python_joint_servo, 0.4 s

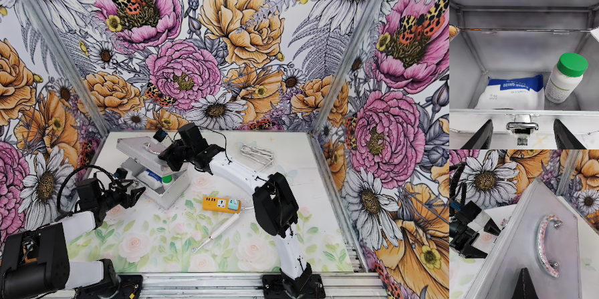R joints 43 119 103 -14 -27 -14, 378 159 237, 25 86 -44, 96 -28 0, 0. L joints 15 77 23 19 43 26, 335 277 103, 76 -50 -42, -55 -83 1, 64. Camera -130 -69 868, 65 -1 -76, 0 -100 1
right.servo_j([0.747, 2.071, 1.798, -0.240, -0.479, -0.246])
right.gripper.move(0.000)
left.servo_j([0.263, 1.345, 0.406, 0.328, 0.749, 0.445])
left.gripper.move(0.064)

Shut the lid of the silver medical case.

right.servo_j([0.900, 2.037, 1.682, -0.225, -0.151, -0.080])
